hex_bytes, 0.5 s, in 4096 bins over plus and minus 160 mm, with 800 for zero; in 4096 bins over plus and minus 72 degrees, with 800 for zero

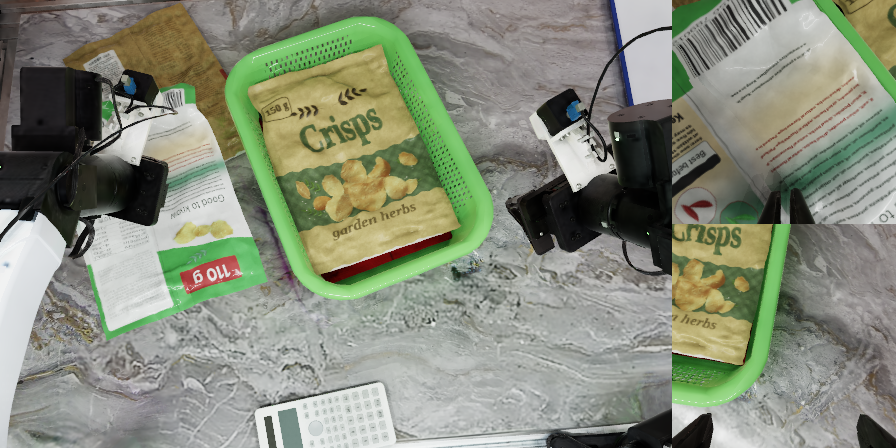R 227 649 276, -30 80 51, 86 -1 52, 82. L -225 661 290, 11 90 41, 96 1 -27, 5. Camera 835, -1 94 34, 100 1 0

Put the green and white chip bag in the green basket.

72192872A77E8398AC00C8008008007FC801800FFF
